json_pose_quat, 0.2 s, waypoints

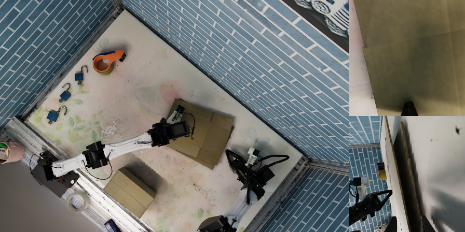R 546 -265 27, 27 91 -31, -11 -29 -95, 24. L 490 17 23, 33 4 -94, 14 -99 1, 0. Camera 445 -27 1355, 6 5 -100, 62 -79 0
{"right": {"position": [0.546, -0.265, 0.027], "rotation": [0.583, -0.799, 0.123, -0.077], "gripper": 0.024}, "left": {"position": [0.490, 0.017, 0.023], "rotation": [0.008, -0.984, -0.068, -0.167], "gripper": 0.000}}

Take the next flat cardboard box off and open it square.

{"right": {"position": [0.548, -0.262, 0.033], "rotation": [0.582, -0.801, 0.119, -0.077]}}
